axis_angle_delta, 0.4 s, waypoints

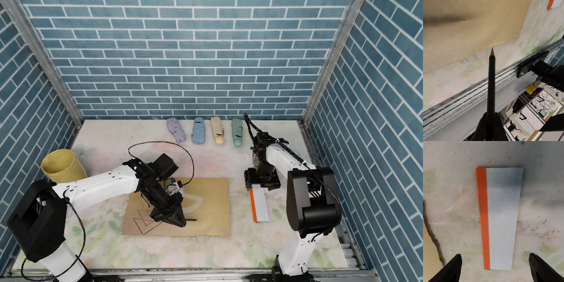R 316 -268 68, 1 2 -100, 1 -100 -2, 75. L 163 9 120, -38 -57 -73, 5 -80 60, 6. Camera -140 -72 862, 66 -2 -75, -2 -100 1

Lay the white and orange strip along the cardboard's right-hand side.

right position: -0.7 -0.4 -0.6; rotation: -0.65 0.72 -0.23 2.2; gripper: 7.6
left position: -0.3 0.0 0.8; rotation: -0.24 0.94 0.23 2.1; gripper: 0.0
